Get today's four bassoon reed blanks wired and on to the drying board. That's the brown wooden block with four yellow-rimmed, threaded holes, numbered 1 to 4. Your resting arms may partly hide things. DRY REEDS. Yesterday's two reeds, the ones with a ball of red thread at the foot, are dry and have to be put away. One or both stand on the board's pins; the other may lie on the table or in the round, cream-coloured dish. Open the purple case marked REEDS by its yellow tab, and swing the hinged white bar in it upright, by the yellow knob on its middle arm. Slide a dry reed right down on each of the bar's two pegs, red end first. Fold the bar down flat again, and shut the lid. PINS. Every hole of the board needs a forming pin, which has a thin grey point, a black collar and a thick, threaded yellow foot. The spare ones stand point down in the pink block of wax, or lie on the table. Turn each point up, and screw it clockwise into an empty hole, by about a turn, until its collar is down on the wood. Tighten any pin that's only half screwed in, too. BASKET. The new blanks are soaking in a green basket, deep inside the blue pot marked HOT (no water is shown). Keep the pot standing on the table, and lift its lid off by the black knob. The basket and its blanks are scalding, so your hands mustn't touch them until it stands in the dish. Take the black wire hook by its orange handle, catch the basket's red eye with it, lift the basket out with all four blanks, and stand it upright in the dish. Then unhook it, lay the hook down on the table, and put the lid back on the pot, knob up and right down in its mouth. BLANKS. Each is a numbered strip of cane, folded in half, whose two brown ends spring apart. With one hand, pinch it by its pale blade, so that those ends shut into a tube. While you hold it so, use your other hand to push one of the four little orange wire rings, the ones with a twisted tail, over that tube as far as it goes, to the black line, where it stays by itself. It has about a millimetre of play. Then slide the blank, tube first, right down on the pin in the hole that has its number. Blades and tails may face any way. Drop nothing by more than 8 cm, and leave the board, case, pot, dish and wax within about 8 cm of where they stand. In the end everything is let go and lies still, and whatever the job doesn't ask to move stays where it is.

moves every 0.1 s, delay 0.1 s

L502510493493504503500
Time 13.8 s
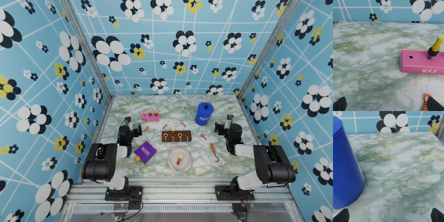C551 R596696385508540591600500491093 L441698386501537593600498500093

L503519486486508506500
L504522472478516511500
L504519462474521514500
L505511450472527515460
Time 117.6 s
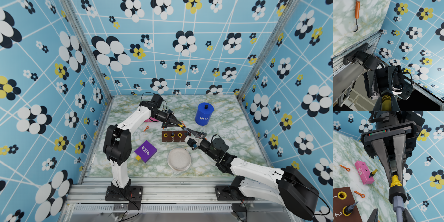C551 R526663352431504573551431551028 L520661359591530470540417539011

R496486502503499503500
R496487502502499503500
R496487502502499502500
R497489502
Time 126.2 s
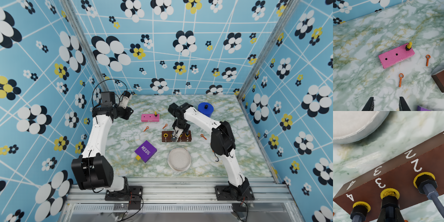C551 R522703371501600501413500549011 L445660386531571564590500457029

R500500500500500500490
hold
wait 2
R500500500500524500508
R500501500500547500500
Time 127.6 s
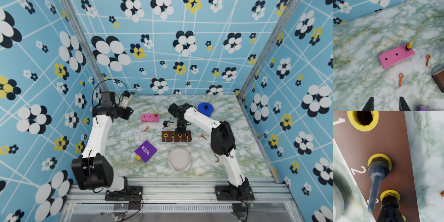C551 R522704371501600501534499594011 L445660386531571564590500457029

R500507498499587501500
R500507498499587501500
R500507498499586501500
R500507498499586501500
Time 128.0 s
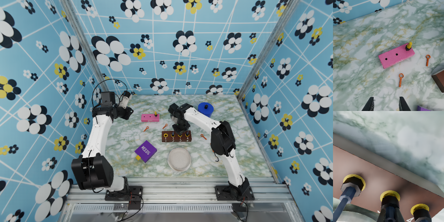C551 R523704371501600501592499539011 L445660386531571564590500457029

R501506499499586501500
R501506499499587501500
R500506499499587501500
R500506499499587500500
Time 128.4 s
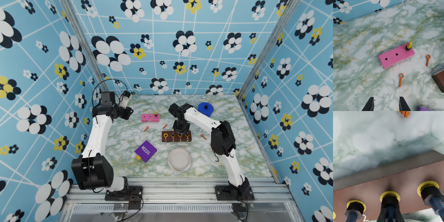C551 R523705371500600500591500459011 L445660386531571564590500457029

R500505499500577500500
R500506500500569500500
R500506500500547500500
R500506500500528500500
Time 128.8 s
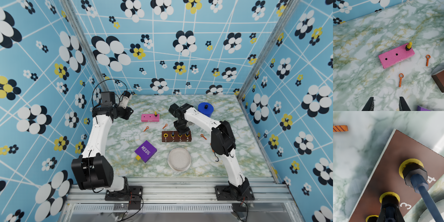C551 R523705370500600500541499409011 L445660386531571564590500457029

R500506500500515500500
R500506500501508499500
R500500500500500500500
R500500500500500500500
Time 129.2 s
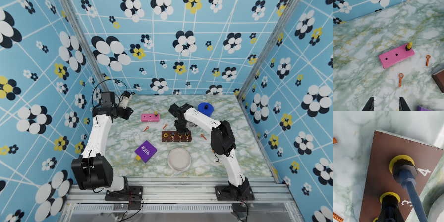C551 R522705370500600499525499403011 L445660386531571564590500457029

hold
hold
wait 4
R500500500500499500517
R500500500500499500517
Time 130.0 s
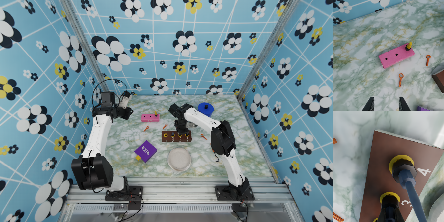C551 R522705370500600499525499403015 L445660386531571564590500457029

R501500501500500500510
hold
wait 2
R500500500501475499500
R499500500502450499500
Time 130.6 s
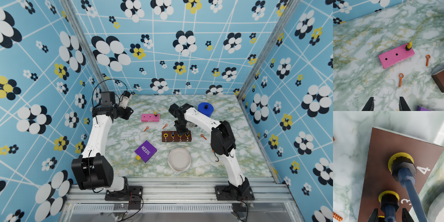C551 R522705370499600498527499404027 L445660386531571564590500457029

R499500500502430499500
R500500501502419499500
R500500501502414499500
R500499501502411499500
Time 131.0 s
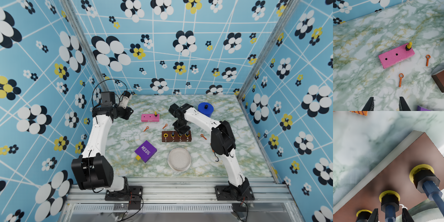C551 R522705370500600498584500446027 L445660386531571564590500457029

R500499501502410499500
R499498501502409500500
R499498502503409500500
R499497503503409500500
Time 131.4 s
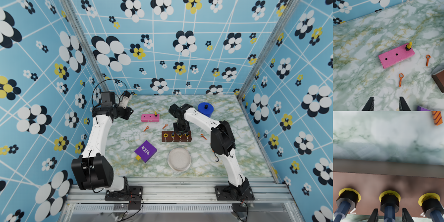C551 R523706370500600498598500518027 L445660386531571564590500457029

R498497503503408501500
R498497503503408501500
R498497502503408501500
R498497502502409501500
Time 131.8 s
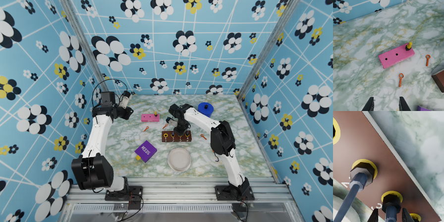C551 R523706370501600498549501587027 L445660386531571564590500457029

R497497502502409501500
R497497502502409501500
R497497502502409501500
R497497502502408501500
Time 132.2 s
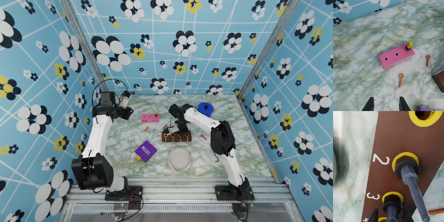C551 R523706370501600499466501594027 L445660386531571564590500457029

R497497502502433501495
R497497502502458501495
R496497501501479501494
R496497501501489501494
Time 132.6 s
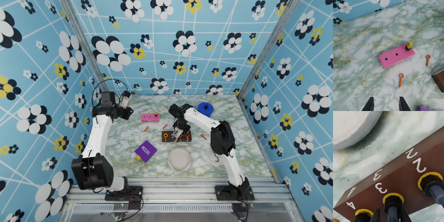C551 R523706370501600499417501556023 L445660386531571564590500457029

R496497501501494501494
R496497501501497501494
R497497501501499501494
R498498500501500501494
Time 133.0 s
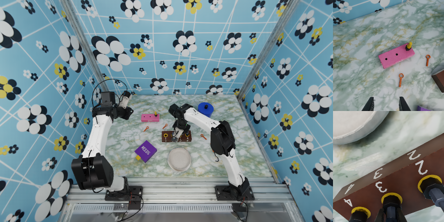C551 R523706371500600500414500550014 L445660386531571564590500457029

R499498500500501501495
R499498500500501500495
R499498500500501500495
R499499500500501500495
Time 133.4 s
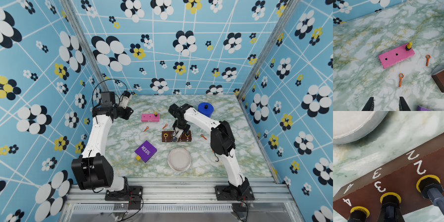C551 R523705371500600500413500550011 L445660386531571564590500457029

R499499500500501501507
hold
hold
hold
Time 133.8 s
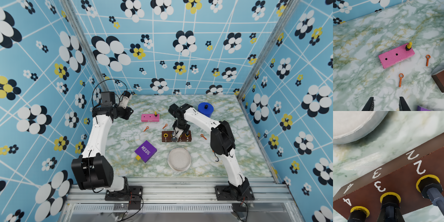C551 R523705371500600500413500550011 L445660386531571564590500457029

R500499500500524501500
R500501500500547501500
R500503500500555501500
R500505500500553500500
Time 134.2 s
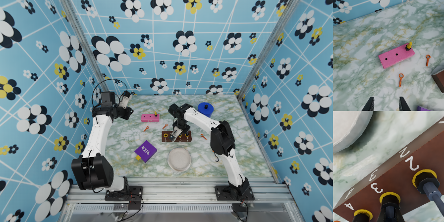C551 R523705371500600500427500569011 L445660386531571564590500457029

R500506500500548500500
R499508500500546501500
R500509500500545501500
R499509500500544501500
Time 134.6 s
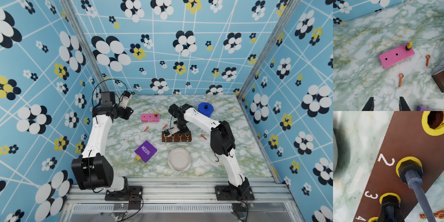C551 R523706371501600500467500594011 L445660386531571564590500457029

R499509500500544501500
R499509500500544500500
R500508500500544500500
R500508501500544501500
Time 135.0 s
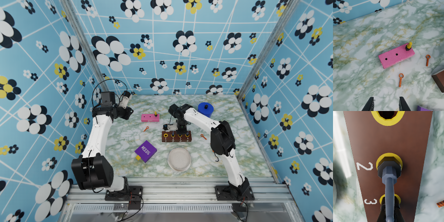C551 R523706371501600500508500600011 L445660386531571564590500457029

R499509500500544501500
R499509500500544501500
R499509501500544501500
R500508501500544500500
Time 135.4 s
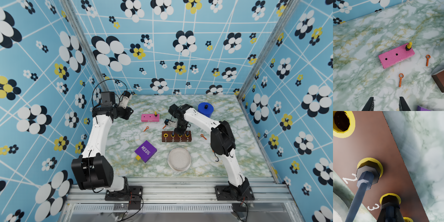C551 R523706370501600500548499588011 L445660386531571564590500457029

R500508501500544501500
R500500500500500500500
R500500500500500500500
R500500500500496500500
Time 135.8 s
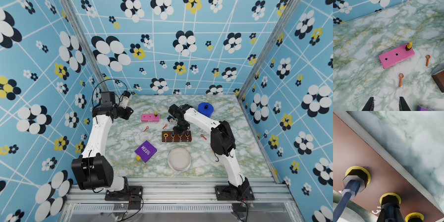C551 R523706370501600500570499572011 L445660386531571564590500457029

hold
hold
R500500500500500500517
R501500499500500500517
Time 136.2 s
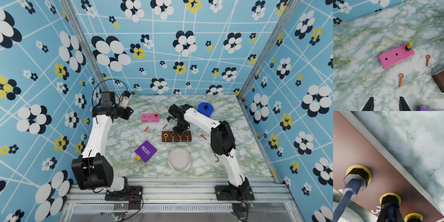C551 R523706370501600500568499573014 L445660386531571564590500457029

R502496498499500499510
R503493496
R504482496498499499500
R503473496498498499500
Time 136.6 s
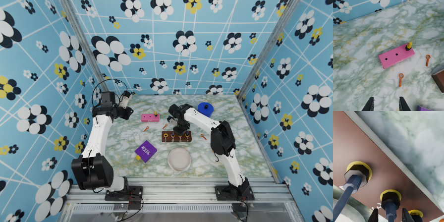C551 R524705369502600498568500573027 L445660386531571564590500457029

R502464499500491500500
R503464499500485501500
R507473497500472501500
R510478498501461502500
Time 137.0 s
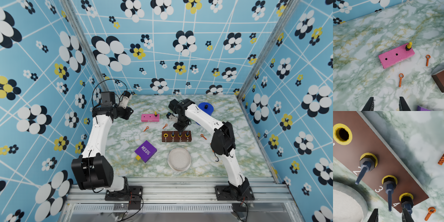C551 R523694370500600501562499578027 L445660386531571564590500457029

R515483498502451501500
R516481498503444503500
R519482499504440503500
R519484500504438503500
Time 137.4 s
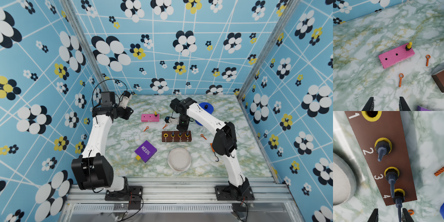C551 R526692369501600499522501598027 L445660386531571564590500457029

R517490502504439502500
R515495504504440502500
R513499505505443501500
R512500506505446501500
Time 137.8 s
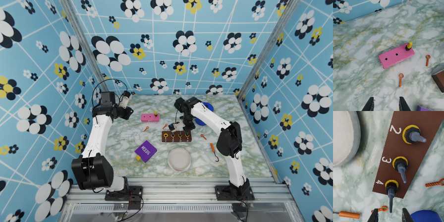C551 R531692368501600498466502594027 L445660386531571564590500457029

R510499508505453502500
R509499509506458502500
R508498508505470501500
R507496505504479501500
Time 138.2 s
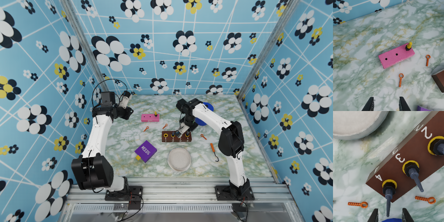C551 R533695369501600498429501570027 L445660386531571564590500457029

R505493505504488501500
R506493504504493501500
R506493503504497501500
R506492503503498501500
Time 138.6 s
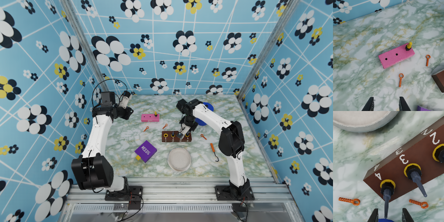C551 R533695370500600499420501560027 L445660386531571564590500457030

R506491503503499501500
R506490503504499501500
R505491503503500501500
R503494502
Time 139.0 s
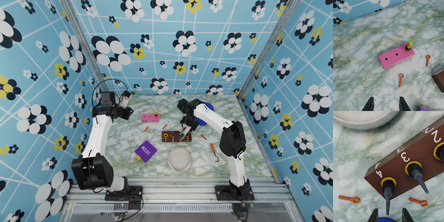C551 R534694370499600501419499559027 L445660386531571564590500457030

hold
R500502501
R500502500
R500502500
R500502500
R500502500
R500502500
R500502500
R500502500
R500502500
R500502500
R500502500
R500502500
R500502500
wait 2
R500502500
R500504501
R499506503501500500500
R499512504
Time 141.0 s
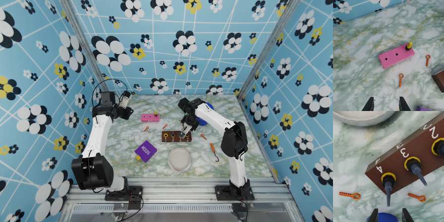C551 R534693371498600503419497559027 L445660386531571564590500457030

R500517503
R500520503
R500521503
R500521502
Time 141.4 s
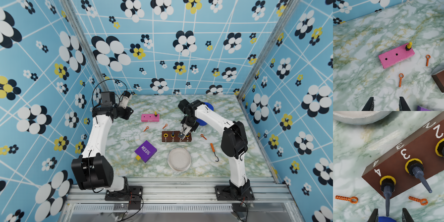C551 R535697371499600503420497559027 L445660386531571564590500457030

R500521502
R500519501
R499517501
R500513500500500500500
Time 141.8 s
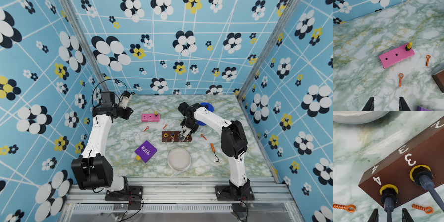C551 R535702371499600503420497560027 L445660386531571564590500457030

R500510500499500499500
R500506500
R501505499
R500503500
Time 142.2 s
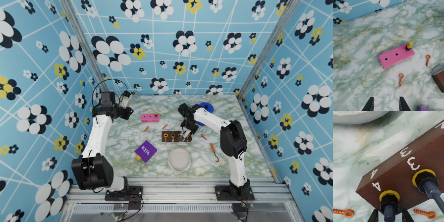C551 R535705371499600502420498560027 L445660386531571564590500457030

R500502500
hold
hold
R500501500500500500495
R500501500500500500495
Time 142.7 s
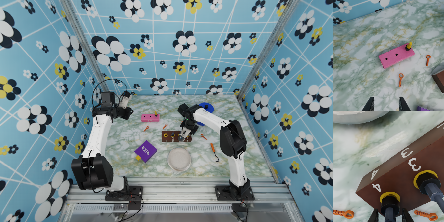C551 R535705371500600502420498560027 L445660386531571564590500457030

R500500500500500500494
R500500500500500500494
R500500500500500500494
R500500500500500500494
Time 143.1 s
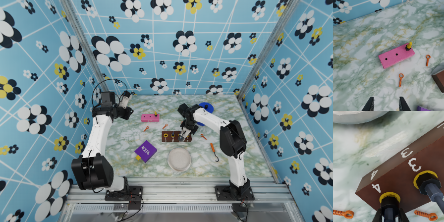C551 R535706371499600502420498560018 L445660386531571564590500457030

R501500499500500500494
R501500498500500500494
R500500499500500500495
R500500499500500500495
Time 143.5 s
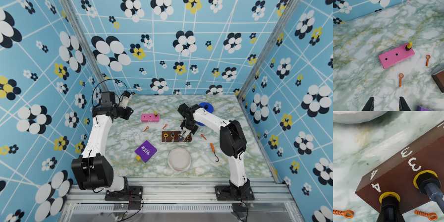C551 R535705371500600502420498560012 L445660386531571564590500457030

R500500499500500500495
R500500499500500500495
R500500499500500500507
hold
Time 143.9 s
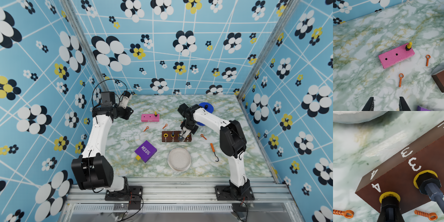C551 R535706371500600502420498560011 L445660386531571564590500457030

hold
hold
R500500499500523501500
R500501499499547501500
R500501499499566502500
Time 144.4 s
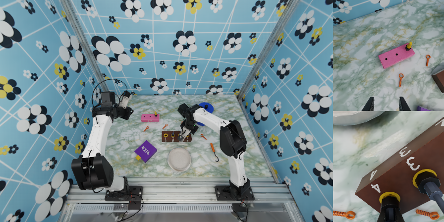C551 R535706371500600502426498567011 L445660386531571564590500457030

R500501500499576502500
R500502500499581502500
R500501500499584502500
R500502500499585502500
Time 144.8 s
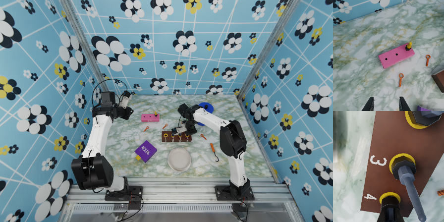C551 R535706371500600502486498599011 L445660386531571564590500457030

R499503500499586502500
R499505501499575502500
R499505501499563502500
R499505501500554502500
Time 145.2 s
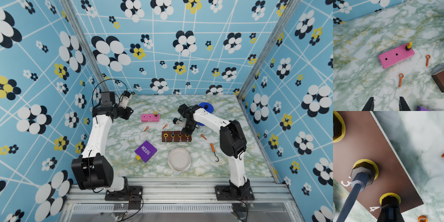C551 R535706370500600502558498581011 L445660386531571564590500457030

R499505501500549501500
R500504501500547501500
R499504501499546501500
R499504501499546501500
